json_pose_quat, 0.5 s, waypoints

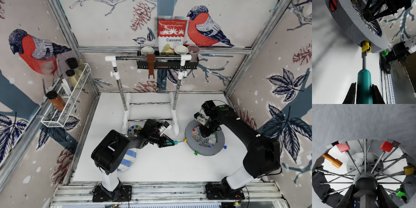R 291 -231 130, 2 1 -100, 55 -83 0, 32. L 245 -27 101, -14 -93 -33, -69 -15 71, 21. Camera -93 87 894, 63 -2 -77, -1 -100 1
{"right": {"position": [0.291, -0.231, 0.130], "rotation": [0.001, -0.957, -0.289, -0.010], "gripper": 0.032}, "left": {"position": [0.245, -0.027, 0.101], "rotation": [0.555, 0.740, -0.342, 0.163], "gripper": 0.021}}

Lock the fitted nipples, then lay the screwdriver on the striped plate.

{"right": {"gripper": 0.000}, "left": {"position": [0.247, -0.029, 0.106], "rotation": [0.561, 0.734, -0.346, 0.163], "gripper": 0.000}}
